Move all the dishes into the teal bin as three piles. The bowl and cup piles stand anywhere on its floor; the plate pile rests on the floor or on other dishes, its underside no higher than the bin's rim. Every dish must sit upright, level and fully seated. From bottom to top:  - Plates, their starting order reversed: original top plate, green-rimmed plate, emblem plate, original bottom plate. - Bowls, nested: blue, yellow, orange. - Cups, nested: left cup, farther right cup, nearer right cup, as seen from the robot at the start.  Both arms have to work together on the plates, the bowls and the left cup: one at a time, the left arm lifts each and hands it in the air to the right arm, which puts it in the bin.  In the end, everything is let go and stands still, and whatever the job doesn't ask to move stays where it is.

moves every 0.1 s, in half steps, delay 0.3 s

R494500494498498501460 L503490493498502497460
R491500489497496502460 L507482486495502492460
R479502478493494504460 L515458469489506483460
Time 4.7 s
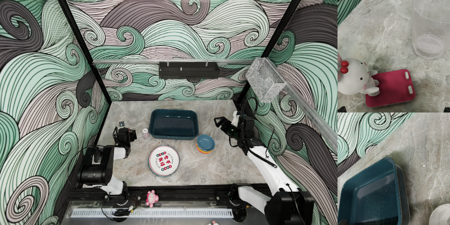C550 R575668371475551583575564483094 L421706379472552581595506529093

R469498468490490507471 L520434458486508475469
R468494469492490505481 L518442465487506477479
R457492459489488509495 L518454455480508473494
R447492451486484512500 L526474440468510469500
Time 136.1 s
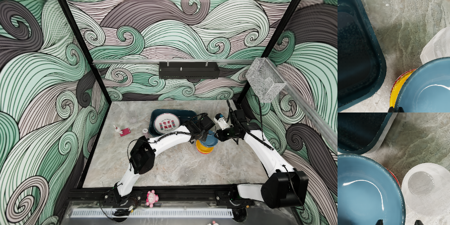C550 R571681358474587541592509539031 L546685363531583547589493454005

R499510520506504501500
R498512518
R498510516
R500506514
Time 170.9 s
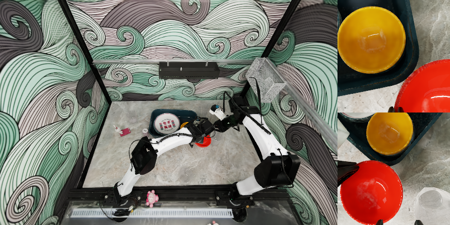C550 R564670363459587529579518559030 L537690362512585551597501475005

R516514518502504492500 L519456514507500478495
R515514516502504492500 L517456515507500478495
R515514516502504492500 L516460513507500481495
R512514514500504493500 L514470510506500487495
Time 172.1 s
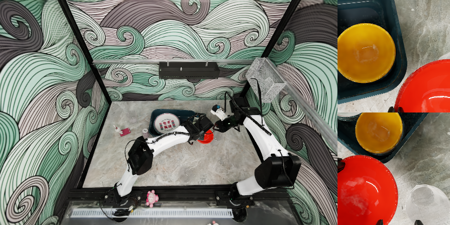C550 R567671365464588531582514556030 L539684364521582553596492474005

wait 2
L500498500502500506495
L500498500502498511495
L500494500504498514495
L501494502506498520495
L501508502508496526495
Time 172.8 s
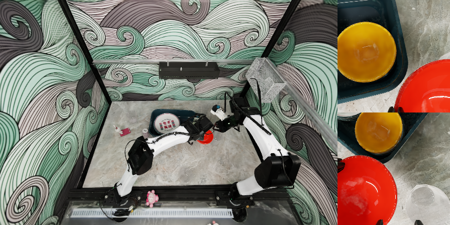C550 R567671365464588531582514556030 L539685364521582553596492474005

L497524499505496533495
L494530494504496536495
L490528492504496536495
L487520494507496536495
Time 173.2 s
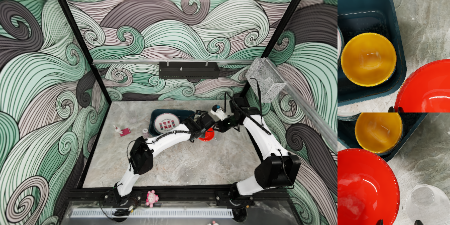C550 R567671365464588531582514556030 L539679366520580556597494475005

L486516497507496536495
L486518497507496533495
L483522497505496533495
L482526495503496529495
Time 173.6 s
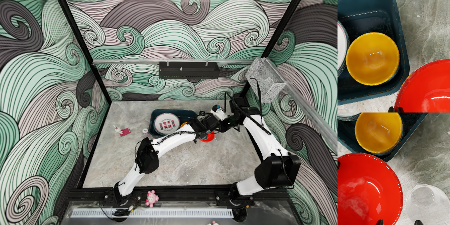C550 R567671365464588531582514556030 L541679365510581558597506475005

L483526497502496525495
L485528495501496521495
L487526494502498518495
L491526497504498517495
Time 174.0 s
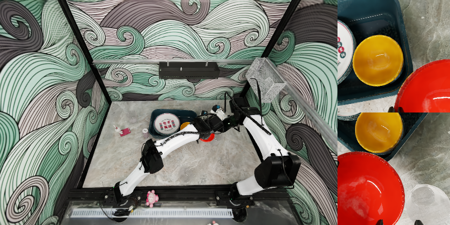C550 R567671365464588531582514556030 L541678365504580560596513476005

L493524497502498513495
L494520499501498509495
L496510501
L497496502
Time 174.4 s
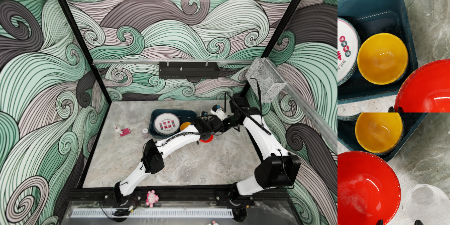C550 R567671365464588531582514556030 L540679365500579561595518476005

L498492501
L498494501
L499494498
L499494498
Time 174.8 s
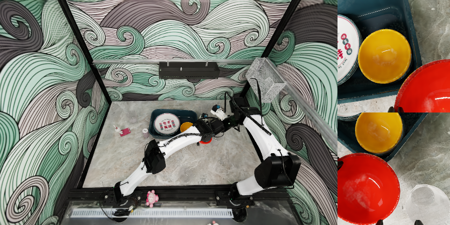C550 R567671365464588531582514556030 L539682365497579561595522477005

L499496498
L499496498
L500494500
L503490501
L503490501
L503490501
L503490501
